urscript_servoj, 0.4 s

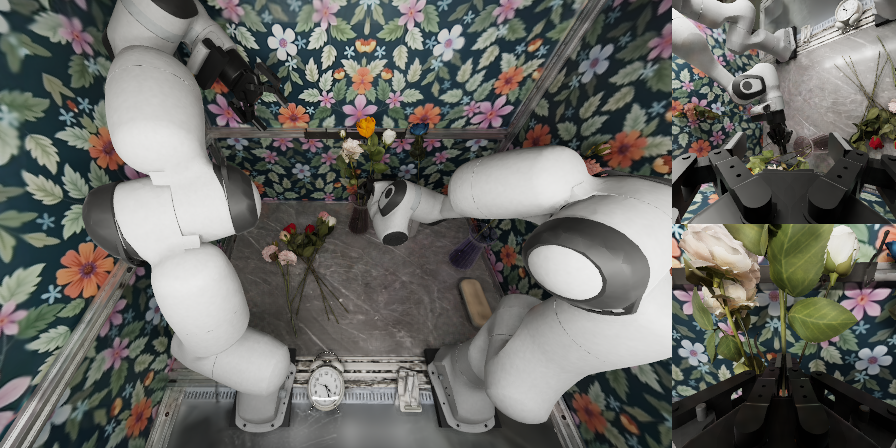R joints 59 1 -30 -136 -142 140 112, 583 -48 310, 97 9 -22, 8 -100 -3, 2. L joints -19 13 40 -67 -50 50 142, 492 240 604, -31 -64 -70, 0 74 -68, 85. Camera -91 84 916, 61 0 -79, 0 -100 0
servoj([1.0357, 0.0243, -0.5193, -2.3782, -2.4788, 2.4462, 1.9530]) # right
rq_move(248) # right
servoj([-0.3257, 0.2356, 0.7029, -1.1732, -0.8804, 0.8799, 2.4699]) # left
rq_move(0) # left

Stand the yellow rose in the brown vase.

servoj([1.0180, 0.0894, -0.5258, -2.3391, -2.5217, 2.4985, 2.0663]) # right
rq_move(188) # right
